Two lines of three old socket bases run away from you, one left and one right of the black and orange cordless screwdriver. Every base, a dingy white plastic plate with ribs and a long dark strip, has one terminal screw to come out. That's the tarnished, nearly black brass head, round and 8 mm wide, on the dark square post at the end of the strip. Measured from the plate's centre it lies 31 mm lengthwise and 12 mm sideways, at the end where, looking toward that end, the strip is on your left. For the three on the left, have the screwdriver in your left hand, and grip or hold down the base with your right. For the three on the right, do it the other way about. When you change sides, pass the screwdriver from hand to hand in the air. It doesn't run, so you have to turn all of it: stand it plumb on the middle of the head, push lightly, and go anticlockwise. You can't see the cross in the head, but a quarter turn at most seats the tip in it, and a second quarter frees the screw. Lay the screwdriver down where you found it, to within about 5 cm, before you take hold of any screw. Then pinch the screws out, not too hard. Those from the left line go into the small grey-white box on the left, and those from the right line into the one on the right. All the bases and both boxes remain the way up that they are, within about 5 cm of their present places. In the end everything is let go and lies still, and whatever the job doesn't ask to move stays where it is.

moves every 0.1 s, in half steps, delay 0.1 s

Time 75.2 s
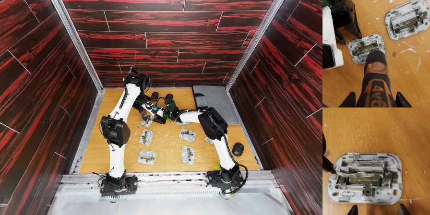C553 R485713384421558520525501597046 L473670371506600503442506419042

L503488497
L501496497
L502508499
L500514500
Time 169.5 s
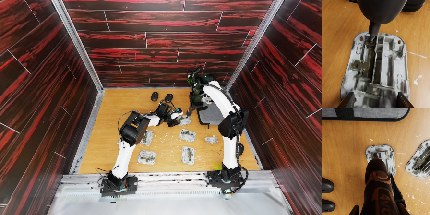C553 R550676382497599510507510401043 L534713380578559522530497405045

R498504501 L465586465474492520500
R501508502497500499490 L465586465472492521500
R500508500 L465586465472492521500
R498508501 L465586465472492521500
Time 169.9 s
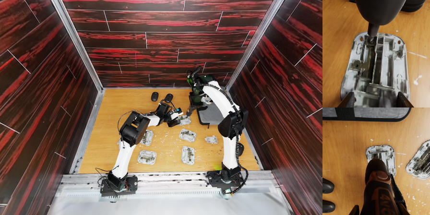C553 R550677382498599510508510401043 L534713380578559522530497405045

R498510501 L465586465474492520500
R499510503 L465586465474492520500
R499512503 L465586465472492521500
R498516501495500498490 L465586465474492520500
R500520500494500496490 L465586465472492521500
R499520498494500496490 L465586465472492521500
R500520500495500498490 L465586465472492521500
R500520500495500498490 L465586465474492520500
R500520500495500498490 L465586465472492521500
R499520498493500499490 L465586465472492521500
R499520498493500499490 L465586465474492520500
R499518498495500498490 L465586465474492520500
R499518498495500498490 L465586465472492521500
R500518500495500498490 L465586465472492521500
R501518497495500498490 L465586465472492521500
R502518499497454493490 L465586465472492521500
R502518499499406487490 L465586465474492520500
R502518499501366482490 L465586465474492520500
R499518498502346479490 L465586465472492521500
R499516498504336479490 L465586465472492521500
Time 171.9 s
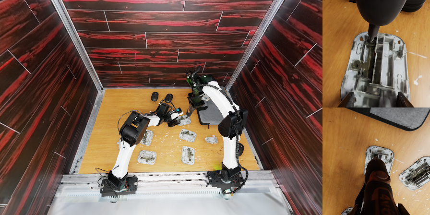C553 R550677382498599511554510416043 L534713380578559522530497405045

R499516498506330478490 L465586465472492521500
R499516498506326478490 L465586465472492521500
R497516499506324478490 L465586465472492521500
R497516499504324479490 L465586465472492521500
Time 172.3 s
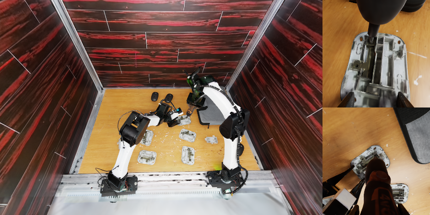C553 R552677381498599514598505480043 L534713380578559522530497405045

R497516499504324479490 L465586465472492521500
R497516499505324481490 L465586465472492521500
R497516497505324481490 L465586465472492521500
R497518497505324481490 L464586463472492521500
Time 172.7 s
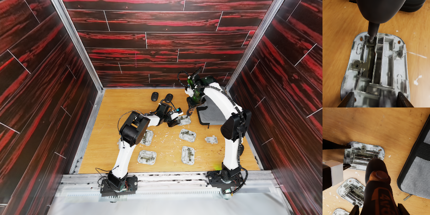C553 R553677382496599515581494558043 L534713380578559522530497405045

R497520499503324481490 L465586465472492521500
R497522499500370485490 L465586465472492521500
R497522497497418493490 L465586465472492521500
R498522496495456498490 L464586463472492521500
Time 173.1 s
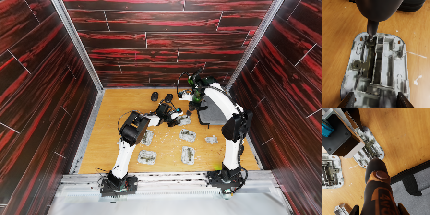C553 R553676383495599516527486595043 L534713380578559522530497405045

R498522496494476501490 L465586465472492521500
R498522496492486501490 L465586465472492521500
R498522496492490501490 L465586465472492521500
R498522496493494503490 L464586463472492521500
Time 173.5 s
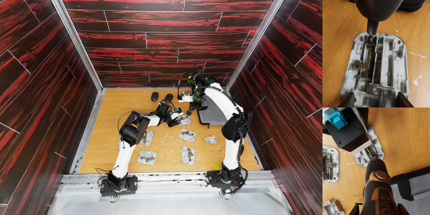C553 R553676383495599516519486597043 L534713380578559522530497405045

R498522496493494503490 L464586463472492521500
R498522496493496503490 L465586465472492521500
R498522496494480501490 L465586465472492521500
R498522496493466499490 L465586465472492521500
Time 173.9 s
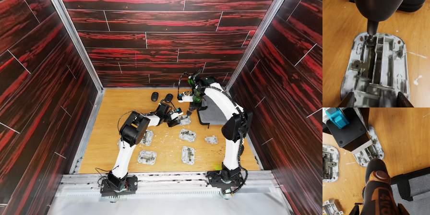C553 R553676383495599516517485597043 L534713380578559522530497405045

R497504499499474503490 L465586465472492521500
R498484501504486505490 L464586463472492521500
R499466503509500509490 L465586465472492521500
R498448505514506511490 L465586465472492521500
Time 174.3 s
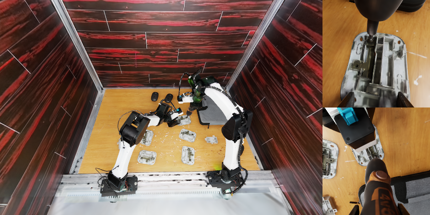C553 R553676383495599515509485598043 L534713380578559522530497405045

R499440503515506513490 L465586465472492521500
R501432502515506513490 L465586465472492521500
R500424500516504512490 L465586465472492521500
R501416497516504512490 L465586465472492521500
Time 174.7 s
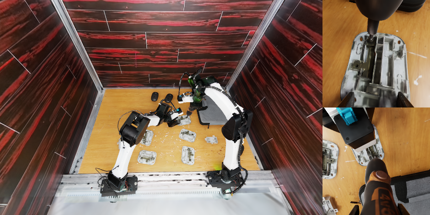C553 R553675383495599515510485598043 L534713380578559522530497405045

R499414498516502512490 L465586465472492521500
R501416497516502512490 L464586463472492521500
R501428497516502511490 L465586465472492521500
R501442497514502511490 L465586465472492521500
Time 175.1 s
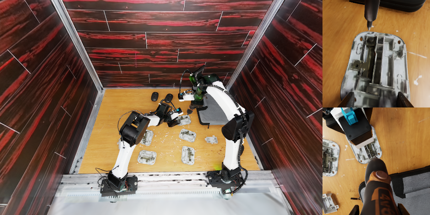C553 R553670383494598517510483598043 L534713380578559522530497405045

R499446498514502511490 L465586465472492521500
R500446500514502511490 L464586463472492521500
R498446501514502511490 L465586465472492521500
R498446501514502511490 L465586465472492521500
R498448501514502511490 L465586465472492521500
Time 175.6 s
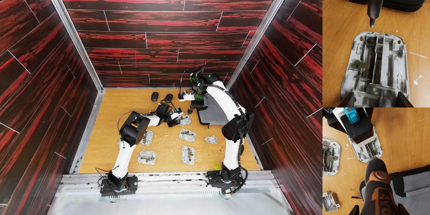C553 R553670383494598517511483598043 L534713380578559522530497405045

R497454499513502510490 L465586465472492521500
R497464497510500509490 L464586463472492521500
R496476500507500506490 L465586465472492521500
R497492503 L465586465472492521500
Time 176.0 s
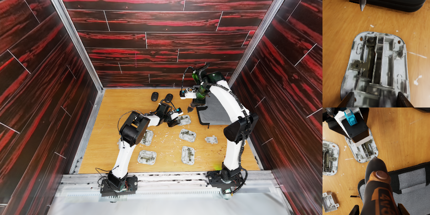C553 R553663382490597523512478597043 L534713380578559522530497405045

R498504505 L464586463472492521500
R499508503 L464586463472492521500
R499508503 L465586465472492521500
R499508503 L465586465472492521500
R499508503 L465586465472492521500
R499508503 L464586463472492521500
R499508503 L465586465472492521500
R499508503 L465586465472492521500
R499508503 L464586463472492521500
R499508503 L465586465472492521500
R499508503 L465586465472492521500
R501508502 L465586465472492521500
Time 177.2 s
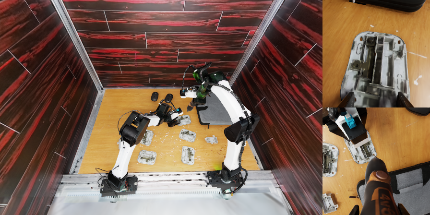C553 R553663383489597524513478597043 L534713380578559522530497405045

R500508500 L465586465472492521500
R500508500 L465586465472492521500
R500508500 L465586465472492521500
R500506500 L464586463472492521500
R500504500 L464586463472492521500
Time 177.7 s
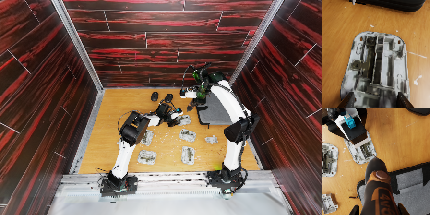C553 R553663383489597523513478597043 L534713380578559522530497405045

L464586463472492521500
L465586465472492521500
L465586465472492521500
L464586463472492521500
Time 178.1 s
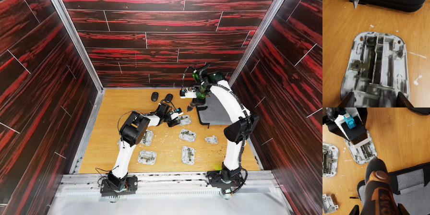C553 R553664383490597523513478597043 L534713380578559522530497405045

L465586465472492521500
L476560476480494513500
L486534489488496507500
L497508497496498500500
L504484509504498494500
L503468507
L503452507
R491494489496502506490 L495436498507496495500
R480488478493506510490 L486418489509492496500
R467488464488510518490 L473398475518486496500
R453486453484512524490 L469380470526482495500
R447486449484512529490 L474378476530482493500
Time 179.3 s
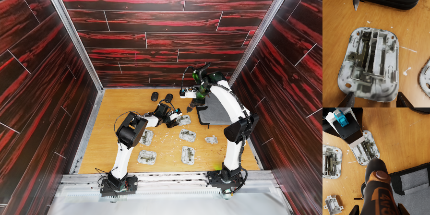C553 R550664381486597520519483597043 L529708374575561525533498406045

R441496436481514532490 L474384476537478490506
R440502428480516535490 L470396472542472490506
R449492439488514532490 L472414475536476493500
R440484443490514537490 L472410477542472490515
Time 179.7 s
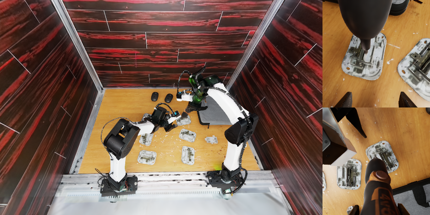C553 R543670371478597509528497596043 L525700365571560537540509409050

R433484447492516541490 L469404479548468490515
R442486453493512538490 L471416480541470489508
R435490448491514539490 L471408478545470487500
R434490448490514542490 L469404483546466486500
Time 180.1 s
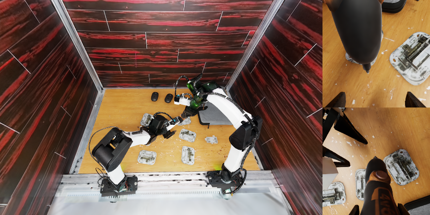C553 R537673364468594505535507593043 L521695357566554552548522415065

R439486455493512538490 L468414481543470488500
R446476462494508536490 L472414486540470487500
R452470475498506531490 L473416494539472485500
R460470478500504529490 L472424491535472485500
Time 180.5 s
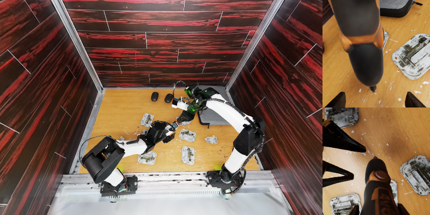C553 R531676359459591503541516590043 L517691351560547565555535424065

R465470476500502524490 L474428492533476485500
R468470477500500524490 L477428497528478485500
R474468481503498521490 L483434505524482485500
R478466484494512520490 L483438505521484484500
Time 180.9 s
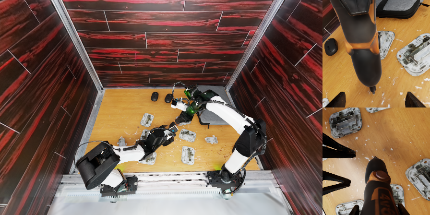C553 R529677358455589503544519588043 L515688347555541573560541431065

R478464486487526519490 L484442503521486484500
R480466485479538518490 L485444496522486486500
R480466485476544519490 L487442495522488486500
R482466484475546518490 L485438496521488484500
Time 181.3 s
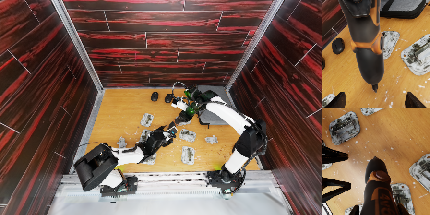C553 R528677357455589503558527577043 L514687346552539576562544435065

R482466484461570520490 L486442502520488485500
R482466484448594521490 L489444505517490484500
R483466486437612521490 L492450508515492485500
R483466486433622521490 L492452506513494485500
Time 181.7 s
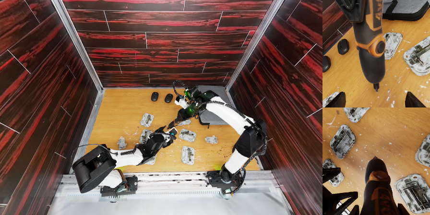C553 R527676357455589504583541539043 L513686345550536579564546438065

R483466486428626521490 L493454505513494485500
R483466486428630521490 L495456504511496486500
R483466486449592518490 L497460503511496486500
R483466486471556517490 L499472503507498490500
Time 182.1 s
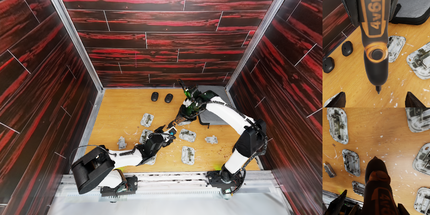C553 R526676356454589504584544470043 L512682346550531581567545441065

R485466485487524515490 L499486503
R485466487496510515490
R485466487500502515490
R485466487502498514490
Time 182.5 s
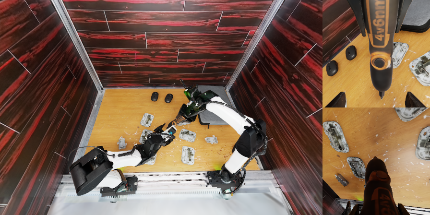C553 R526675356454589504579543456043 L512680346551528582568545442065

R486470489503496512490
R490480491503496507490
R493492499502496504490
R497500503
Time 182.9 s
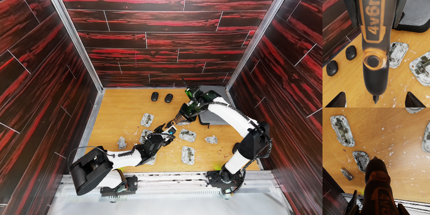C553 R524671354449586504577547457043 L512680346551528582568545442065

R498500505
R500502504
R500502504
R500502504
R500502504
R500502504
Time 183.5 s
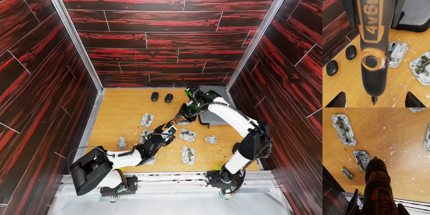C553 R524671354449586504577548458043 L512680346550529582568545442065

R502502504
hold
hold
hold
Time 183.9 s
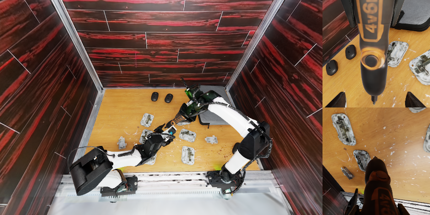C553 R524671354449586504577548459043 L512680346550529581568545442065

hold
L508498514
L518500525502500499500
L528504538
L528512544
L525510541504502498500
L523504533505504498500
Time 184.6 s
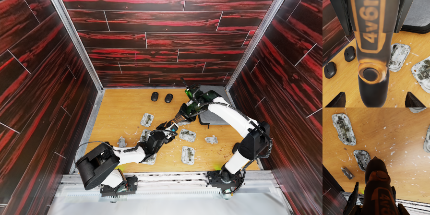C553 R524671354449586504577548459043 L515681352550529582569544442065

L523500527505504498500
L519500524
L517500523
L514504522
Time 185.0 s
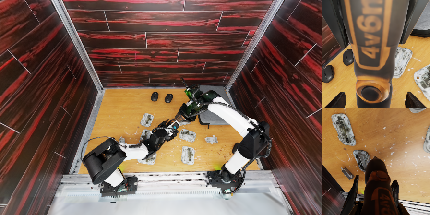C553 R524671354449586504577548459043 L518681355551528582569544442065

L514508522
L514508522
L512508517
L507506512
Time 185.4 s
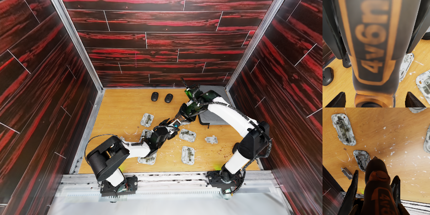C553 R524671354449586504577548459043 L519681357551527582569544442065

L505506507
L505506507
L503506507
L503506507
L502506505
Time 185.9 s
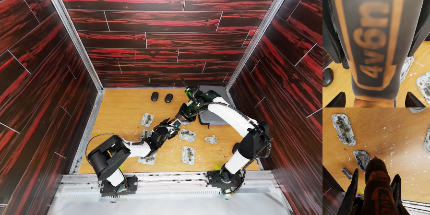C553 R524671354449586504577548459043 L520682358551527581569544442065

L503504503
L503500501
hold
hold
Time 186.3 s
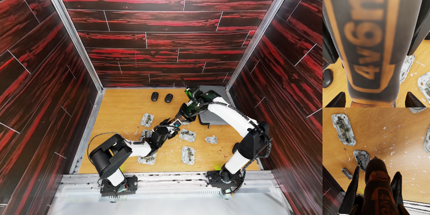C553 R524671354449586504577548459043 L520682358551527581568545442065

L500500500500500500460
L500502500500500500460
L500502500500500500460
L500502500500500500460
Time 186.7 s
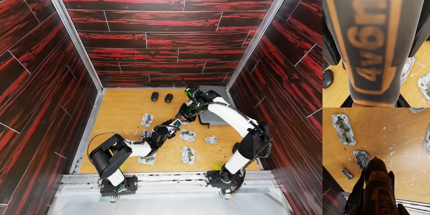C553 R524672354449586504578548459043 L520682358551527582568545442040

L500502500500500500460
L500502500498500501460
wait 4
R500500500500500500529
R500500500500500500529
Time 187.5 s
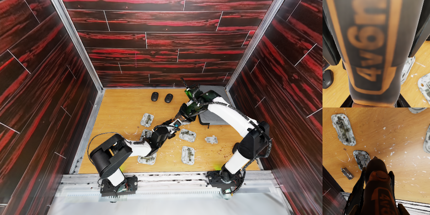C553 R524671354449586504578548459045 L520682358551527582568545442040

R500500500500500500525
R506510493 L502480504507500495490
R506510493 L503478503508500494490
R506510493 L503478503507500495490
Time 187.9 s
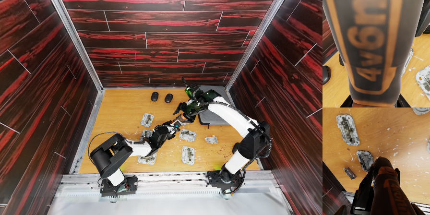C553 R523670355448585505577550460071 L520685358551531581567545441040

R516492493 L503478503507500495490
R527474492 L503478503507500495490
R539450489 L503480503506500493490
R550430489 L503480503506500493490
R550430485 L501484502504500494490
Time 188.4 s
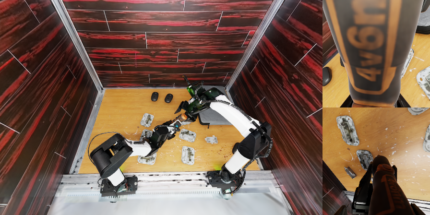C553 R527664356448585505576549458071 L520684358551529581567546441040

R558434477499496494500 L497494499491490495490
R566440471498494490500 L494506496479482496490
R559456470495494489500 L494506496476480495490
R568480466494494481500 L490498498471474493490
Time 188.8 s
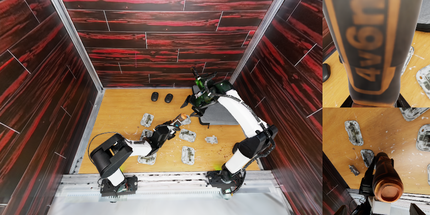C553 R535653357448585509576550459071 L519687358547536580568543441040

R575504462493494475500 L488494497467468490490
R581532466493494468491 L483494496461462491490
R581548471496494467491 L480500494459460492490
R575572478496494467487 L474508490456458495490
